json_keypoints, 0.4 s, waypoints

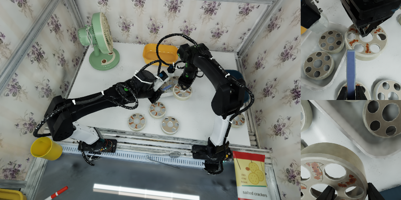R 322 -151 151, -2 -2 -100, 88 -47 -1, 40. L 250 -18 197, 48 -62 -62, -79 -61 0, 10. Camera -196 8 894, 49 3 -87, 7 -100 0
{"right": {"points": [324.8, -149.4, 270.5, 295.7, -137.0, 150.9, 348.8, -165.5, 150.2]}, "left": {"points": [192.5, 56.2, 271.5, 237.8, -27.6, 197.0, 261.6, -9.4, 197.0]}}

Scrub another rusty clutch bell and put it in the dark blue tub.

{"right": {"points": [322.9, -149.3, 273.1, 313.1, -145.7, 153.1, 330.8, -155.2, 153.1]}, "left": {"points": [192.7, 56.4, 271.5, 241.4, -24.1, 196.4, 257.3, -11.9, 196.3]}}
